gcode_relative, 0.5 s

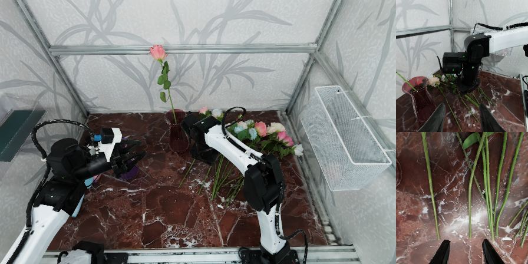R 346 -85 127, 13 -6 -99, -47 -88 -1, 39. L 253 122 353, 48 -87 -9, -88 -48 1, 42. Camera -114 -51 882, 63 -1 -78, -2 -100 0

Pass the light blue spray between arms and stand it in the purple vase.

T1 G91 G1 X-0.3 Y-0.5 Z-0.1 A-0.1 B-0.1 C-0.1 S40.2
T2 G91 G1 X0.0 Y0.0 Z0.0 A0.0 B0.0 C0.0 S42.4
